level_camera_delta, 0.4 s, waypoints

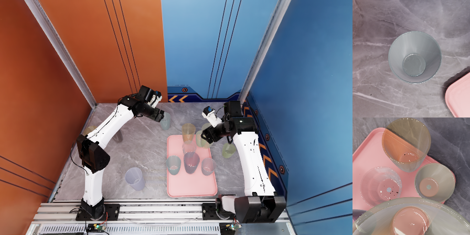R 156 618 426, -35 82 46, 80 1 59, 83. L -127 663 585, 28 82 49, 86 1 -50, 93. Camera 880, -1 77 64, 100 1 0

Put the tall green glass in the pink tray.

R505582506505501500485 L529593535501500499501
